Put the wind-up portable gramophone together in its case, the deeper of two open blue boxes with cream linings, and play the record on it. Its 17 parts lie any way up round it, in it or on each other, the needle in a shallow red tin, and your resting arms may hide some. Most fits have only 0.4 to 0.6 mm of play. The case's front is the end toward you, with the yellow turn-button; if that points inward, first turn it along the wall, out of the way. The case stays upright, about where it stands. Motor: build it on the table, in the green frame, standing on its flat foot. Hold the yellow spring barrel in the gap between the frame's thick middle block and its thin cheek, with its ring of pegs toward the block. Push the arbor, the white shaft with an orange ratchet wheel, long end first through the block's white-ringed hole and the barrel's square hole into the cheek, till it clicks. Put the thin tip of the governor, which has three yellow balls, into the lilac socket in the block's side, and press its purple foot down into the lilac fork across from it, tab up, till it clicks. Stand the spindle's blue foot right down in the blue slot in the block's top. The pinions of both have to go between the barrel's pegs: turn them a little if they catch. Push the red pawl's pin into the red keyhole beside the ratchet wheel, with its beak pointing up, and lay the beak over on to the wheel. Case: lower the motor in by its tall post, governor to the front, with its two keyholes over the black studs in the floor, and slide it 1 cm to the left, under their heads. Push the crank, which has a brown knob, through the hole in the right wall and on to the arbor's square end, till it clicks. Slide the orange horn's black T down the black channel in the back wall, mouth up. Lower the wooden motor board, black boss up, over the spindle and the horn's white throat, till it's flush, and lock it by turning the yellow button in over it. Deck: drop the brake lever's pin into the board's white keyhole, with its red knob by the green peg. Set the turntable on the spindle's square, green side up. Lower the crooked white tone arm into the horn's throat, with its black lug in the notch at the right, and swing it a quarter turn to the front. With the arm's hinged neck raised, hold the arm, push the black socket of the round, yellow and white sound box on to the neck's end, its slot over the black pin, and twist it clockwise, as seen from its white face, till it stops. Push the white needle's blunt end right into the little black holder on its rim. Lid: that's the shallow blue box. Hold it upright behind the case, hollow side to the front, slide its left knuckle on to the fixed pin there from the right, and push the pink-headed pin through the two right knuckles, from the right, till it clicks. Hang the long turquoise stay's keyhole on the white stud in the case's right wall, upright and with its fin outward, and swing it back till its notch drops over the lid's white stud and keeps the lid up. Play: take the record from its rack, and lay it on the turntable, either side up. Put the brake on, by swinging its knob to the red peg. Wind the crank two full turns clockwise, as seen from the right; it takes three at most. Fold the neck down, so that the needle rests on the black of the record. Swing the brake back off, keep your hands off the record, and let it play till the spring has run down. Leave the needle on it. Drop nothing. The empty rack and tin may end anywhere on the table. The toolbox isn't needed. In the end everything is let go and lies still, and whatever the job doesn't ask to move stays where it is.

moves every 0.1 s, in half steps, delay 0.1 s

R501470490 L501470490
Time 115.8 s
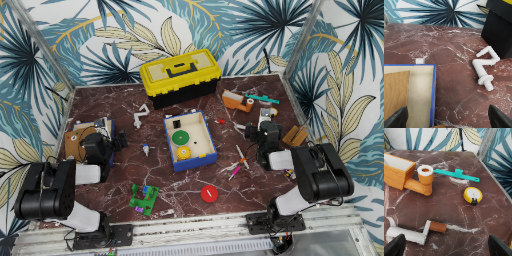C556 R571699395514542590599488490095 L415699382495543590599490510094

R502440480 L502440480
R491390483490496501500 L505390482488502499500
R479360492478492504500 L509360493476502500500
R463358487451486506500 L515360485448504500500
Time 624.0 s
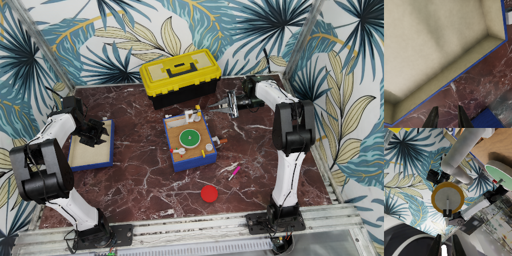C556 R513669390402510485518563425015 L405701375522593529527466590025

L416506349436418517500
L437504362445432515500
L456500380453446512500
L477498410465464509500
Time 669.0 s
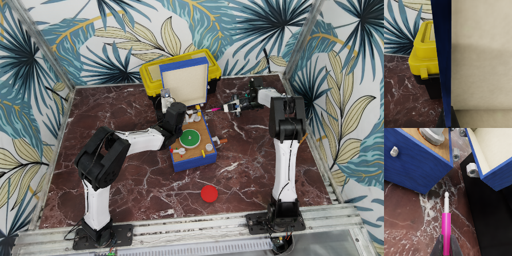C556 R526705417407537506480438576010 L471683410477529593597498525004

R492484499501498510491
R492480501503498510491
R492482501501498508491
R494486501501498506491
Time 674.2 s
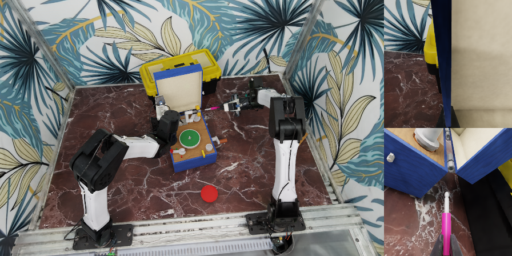C556 R525703417406532506483436575010 L466686405476528593597498526004

L492502499
L492502499
L494502500
L496502500
hold
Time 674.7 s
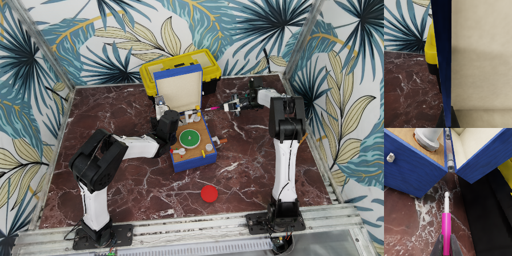C556 R525703417406532506483436575010 L465686405476528593597498526004

R497488494507506491491
R491474489514514481491
R487464485520518476491
R484450495526522474491
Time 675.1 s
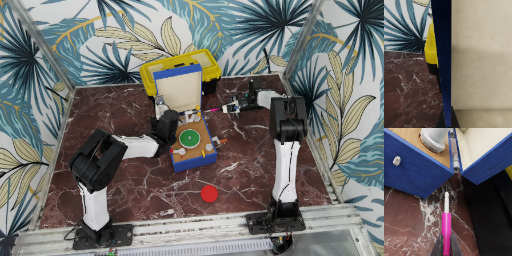C556 R524703414408537508481437575010 L465686405476529593597498525004

R485462507522518482491
R487486511513516489491
R493504511504512494491
R494512505500508496491
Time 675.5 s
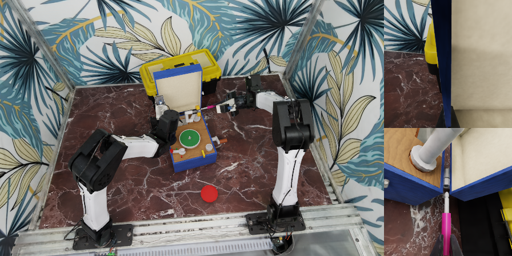C556 R520696413412544517479431569010 L465686405476529593597498525004

R492506501500506498491
R494502501
R490500499
R490498499
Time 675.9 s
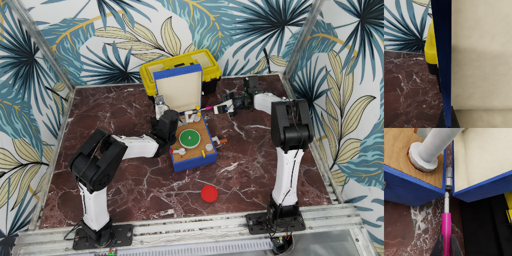C556 R518698413413546518479432570010 L465686405476529593597498525004

R492498499
R496496500
R500496502
R502496502
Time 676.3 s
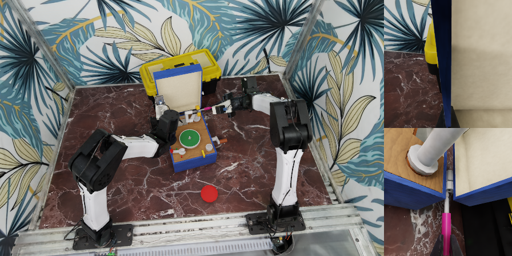C556 R517698412413546518479432570010 L465686405476529593597498525004

R502496500
R502496500
R502494500
R502494504
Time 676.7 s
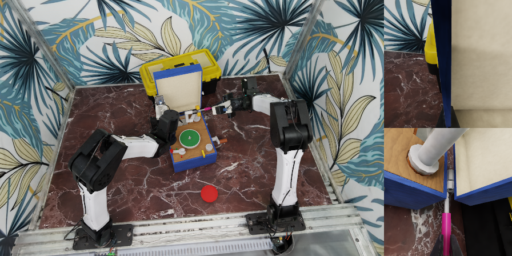C556 R517698412413546519479432570010 L465686405476529593597498525004

R500494502
hold
hold
hold
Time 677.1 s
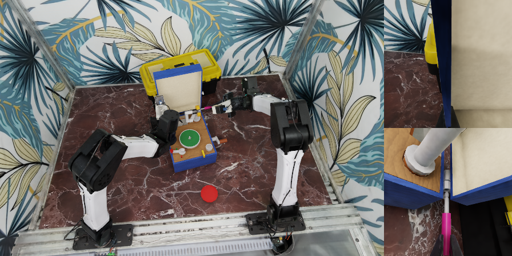C556 R517697413413545520480431569010 L465686405476529593597498525004

hold
R496502498
R492502497
R486500497
R480500496502500498491
R482498497
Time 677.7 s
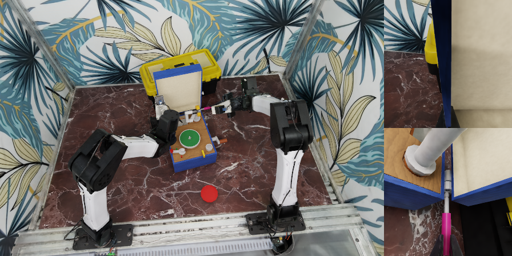C556 R517698413413546521480431570010 L465686405476529593597498525004

R478498494
R475498492
R475498490
R471496488
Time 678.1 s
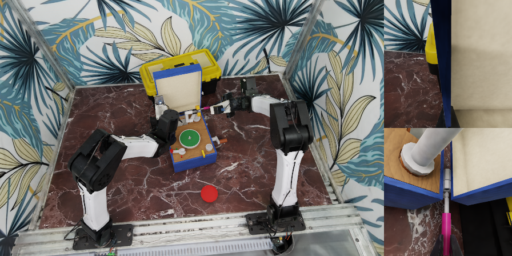C556 R516698413415547523480431570010 L465686405476529593597498526004

R465496485500494504491
R465496485500494504491
R469492487500494506491
R477490492500496506491
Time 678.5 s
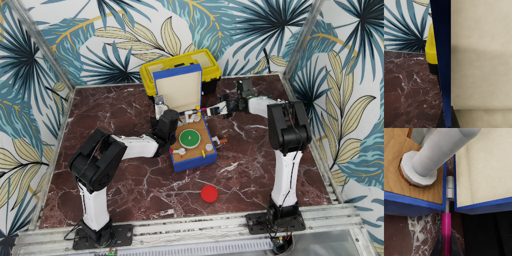C556 R513699412415548522479431570010 L465686405476529593597498526004

R479490490500496506491
R475492488500494504491
R475492488500494504491
R479490490500496504491
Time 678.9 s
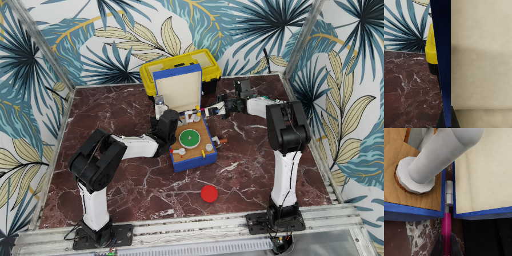C556 R511699411415548522480431570010 L465686405476529593597498526004

R483490491500496504491
R489490491500496504491
R491490493500496504491
R491490493502494504491
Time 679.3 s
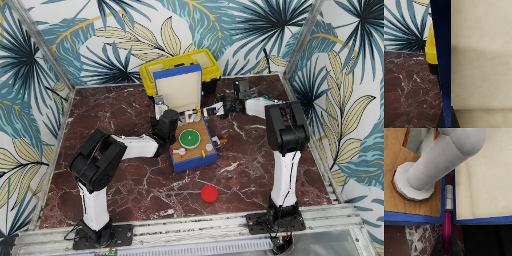C556 R509699411415548522480431570010 L465686405476529593597498526004

R491490493502494504491
R493490493502496504491
R493490493502496504491
R493492493500496504491
R493492493
R493492493
R495492494
R495492494
R495492494
R494492496
R494492496
R494494496
R502496498
R508500501500494504491
R518500505500494504491
R527502508500494504491
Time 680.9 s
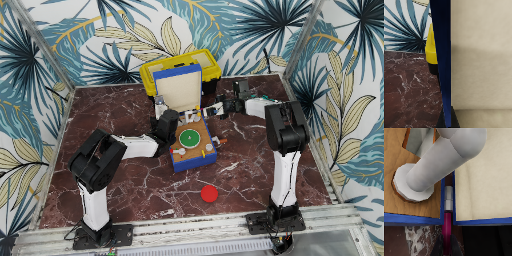C556 R509698411415547522480431570010 L465686405476529593597498525004

R535502511500496506491
R537504509500496506491
R539504511498496506491
R539504513
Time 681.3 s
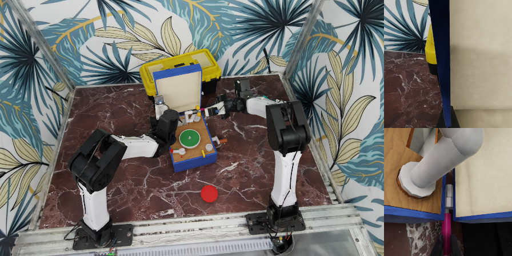C556 R511698411414547521479431569010 L465686405476529593597499525004

R537502515
R535504515
R533502515
R529498516
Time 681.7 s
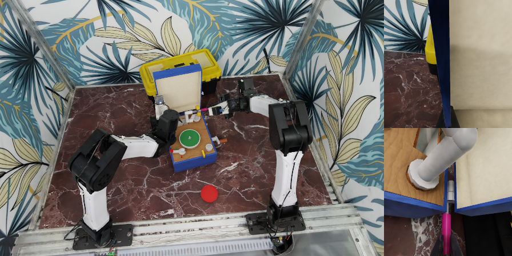C556 R514697410413546518479433571010 L465686405476529593597499525004

R524498520506502500492
R524498522506504500491
R524498522506504500492
R524498522506504500492
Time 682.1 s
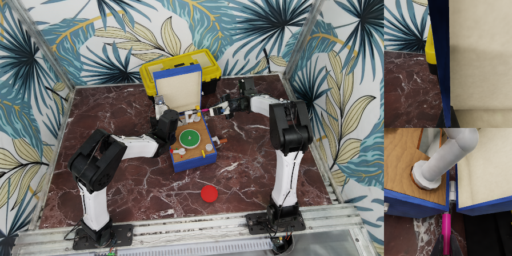C556 R514697409413546517478433571010 L465686405476529593597499525004

R524498522506504500492
R524498522506504500492
R520498520506504500492
R514500519506504499491
R508500519506502499491
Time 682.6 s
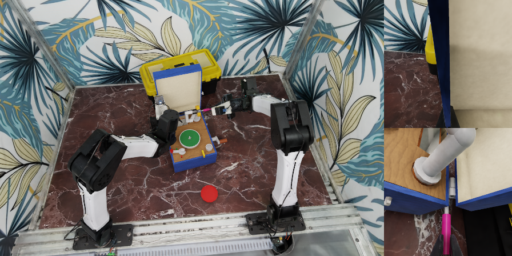C556 R517697410412545517479433571010 L465686405476529593597499525004

R501504514
R501522506500504494492
R501520506500504494492
R501520506500504494492
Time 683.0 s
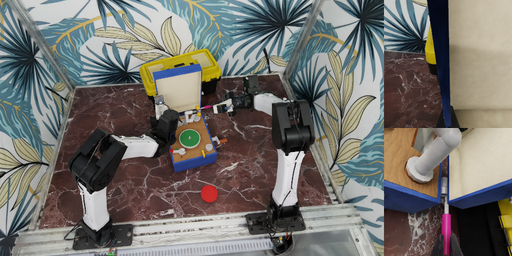C556 R517694411411543518480430569010 L465686405476529593597499525004

R501520506500504494492
R504520504499504494491
R504520502496504496491
R504520498494504496491
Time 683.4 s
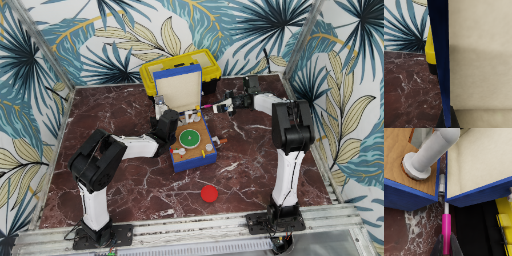C556 R517694413412543520480428567010 L465686405476529593597499525004

R502520494492502495491
R505520492490502495491
R503518492490502497491
R503514490492502497491
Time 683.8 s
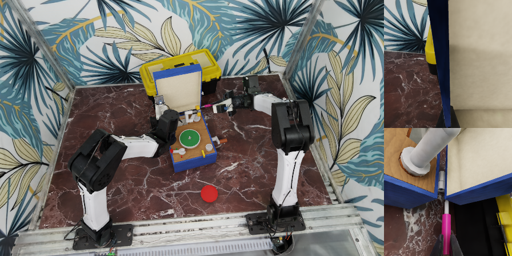C556 R517695413413544521480428567010 L465686405476529593597499525004

R501508492494500500491
R501506492
R501504492
R500504494
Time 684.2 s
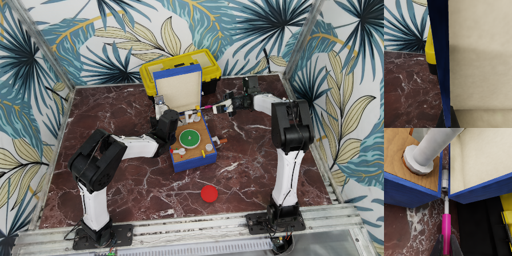C556 R518696413413545520480430568010 L465686405476529593597499525004

R500502496
hold
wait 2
R500496500497490510491
R502496500494480520491
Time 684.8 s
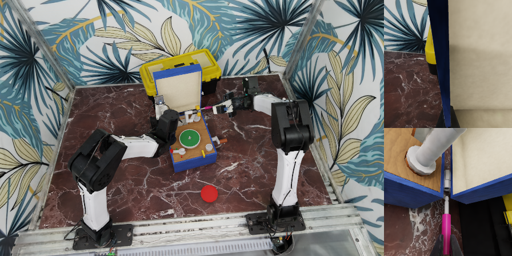C556 R518697412413545520480431569010 L465686405476529593597499525004

R498494500496476522491
R498486500500480520491
R496478496503486514491
R494472498507490511491
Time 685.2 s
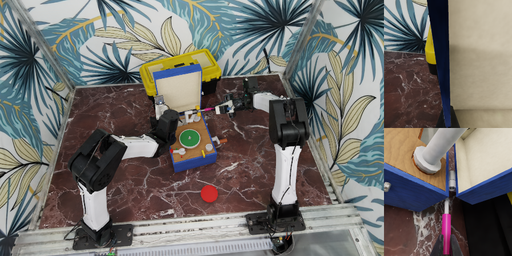C556 R518699412409539510479433572010 L465686405476529593597499525004

R496476502507492507491
R498480504508494505491
R498482506508496505491
R498484506506496504491
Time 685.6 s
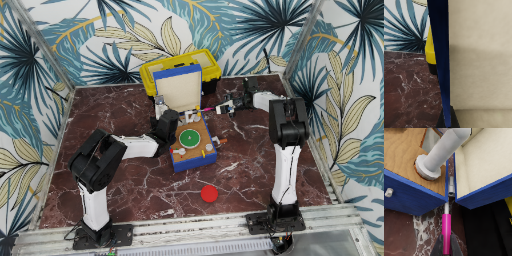C556 R517698411408537508479432571010 L465686405476529593597499525004

R500488504506498502491
R500490504
R500494502
R502496502
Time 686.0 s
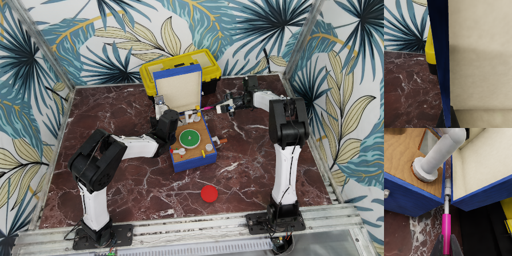C556 R517696412407536508479431569010 L465686405476529593597499525004

R502496502
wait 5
R500496502
R498496502
R494494501
R492494501502498500491
R490496501
R486496499
R486500497
R486502495500496500491
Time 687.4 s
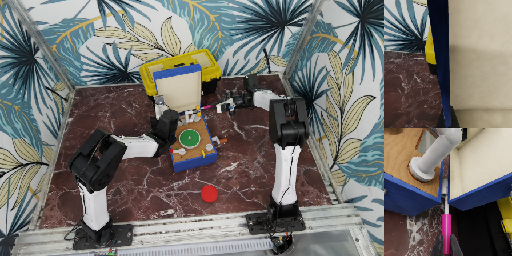C556 R517695412407535508479429568010 L465686405476529593597499525004

R486502495
R486504495
R487504493
R487504493
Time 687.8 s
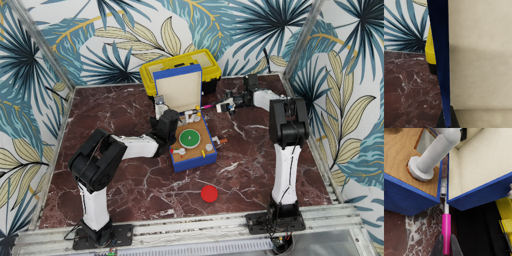C556 R517695413407535509479429567010 L465686405476529593597499525004

R487504493
R487504493
R487504493
R488504495
R490504495
R490504495
